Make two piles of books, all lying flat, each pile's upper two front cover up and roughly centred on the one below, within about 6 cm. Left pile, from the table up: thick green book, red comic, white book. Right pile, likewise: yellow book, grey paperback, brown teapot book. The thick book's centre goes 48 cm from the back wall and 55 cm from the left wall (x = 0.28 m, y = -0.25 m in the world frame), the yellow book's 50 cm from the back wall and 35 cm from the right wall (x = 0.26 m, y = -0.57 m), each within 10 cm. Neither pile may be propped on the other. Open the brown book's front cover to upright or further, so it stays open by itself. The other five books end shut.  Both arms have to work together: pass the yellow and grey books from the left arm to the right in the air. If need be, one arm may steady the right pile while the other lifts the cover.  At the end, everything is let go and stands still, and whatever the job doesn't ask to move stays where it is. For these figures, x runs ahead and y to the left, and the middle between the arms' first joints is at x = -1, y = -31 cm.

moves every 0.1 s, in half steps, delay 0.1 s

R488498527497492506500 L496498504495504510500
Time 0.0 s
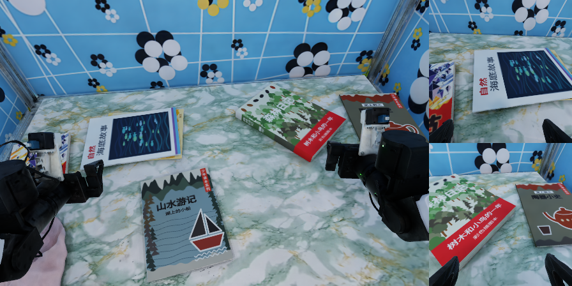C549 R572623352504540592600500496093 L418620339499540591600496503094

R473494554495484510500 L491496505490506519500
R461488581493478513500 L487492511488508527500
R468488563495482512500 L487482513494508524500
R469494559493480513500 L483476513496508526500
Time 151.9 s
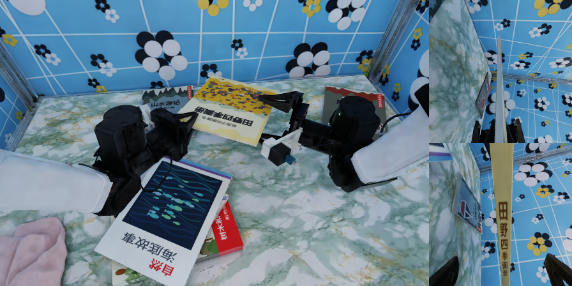C549 R517606360412505547506403522094 L483604359556517581508401515006

R497510508 L500478502509500495495
R497510508 L500478502509500495495
R497510508 L500478502509500495495
R497510508 L500480502509500495495
R499510506 L500482502507500495495
R500506504 L498488502
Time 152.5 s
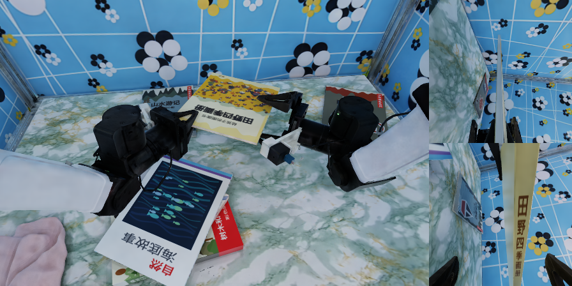C549 R517607361412505547506403523094 L483603359556515581507401513006

L498494500
L498494500
L500496500
L500496500
L500496500
L500496500
L500496500
hold
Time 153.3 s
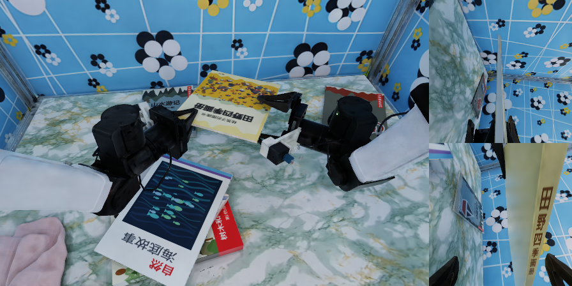C549 R517607361412505547506403523094 L483602359557514581506401512006

hold
R500490502500500500460
R500478504500500500460
R501468506500500500460
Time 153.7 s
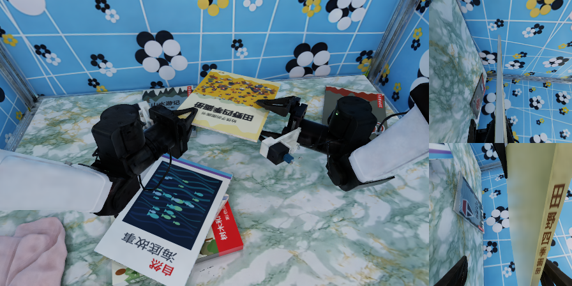C549 R517607362412506547506403524065 L483601359557513581506401512006

R501456506502500500460
R502460502502500500460
R502474498500500500475 L502494500
R502490496498500500492 L504494500
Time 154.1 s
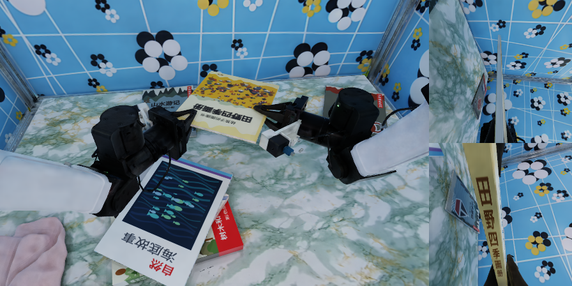C549 R517603363412505547506403522008 L483602359556514582506401513006

R503492494494500501494 L504494500
R503492494492500501494 L504494500
R503492494492500503494 L504492500
R503492494492500503494 L504494500
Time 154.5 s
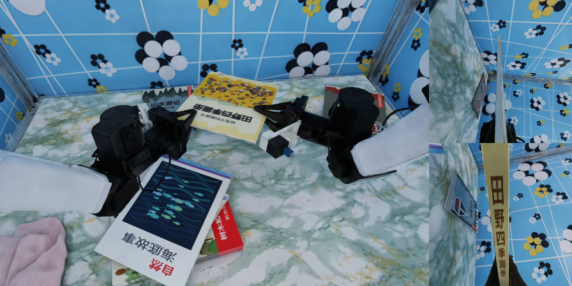C549 R517603363412505548505402519007 L483602359556514582505401513006

R503490494492500503494 L504492500
R503492494490500503494 L504492500
R503492494490500503494 L504492500
R502492496490500503494 L504492500
R503490494490500503495 L504492500
R503490494490500503495 L504492500
R503490494490500503495 L502492502
R502490496490500503495 L502492502
R503490494490500503495 L502494502
R502492496491500505495 L502494502
R502492496491500505495 L502494502
